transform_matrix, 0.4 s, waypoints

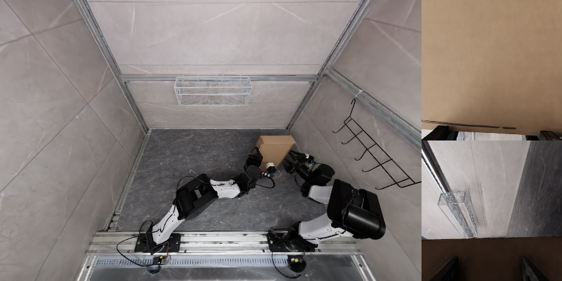R 377 -358 169, 90 43 -4, -6 4 -100, 69. L 381 -173 185, 95 -32 -1, 0 4 -100, 70. Camera -51 66 801, 65 -1 -76, 0 -100 0
right matrix: 0.431 -0.064 0.900 0.377 -0.900 0.037 0.434 -0.358 -0.061 -0.997 -0.042 0.169; gripper: 0.069
left matrix: -0.318 0.002 0.948 0.381 -0.947 0.036 -0.318 -0.173 -0.035 -0.999 -0.010 0.185; gripper: 0.070

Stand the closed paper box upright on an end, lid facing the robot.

right matrix: 0.486 -0.018 0.874 0.374 -0.874 0.012 0.486 -0.353 -0.019 -1.000 -0.010 0.164; gripper: 0.070
left matrix: -0.409 -0.004 0.913 0.361 -0.913 0.023 -0.408 -0.192 -0.019 -1.000 -0.013 0.166
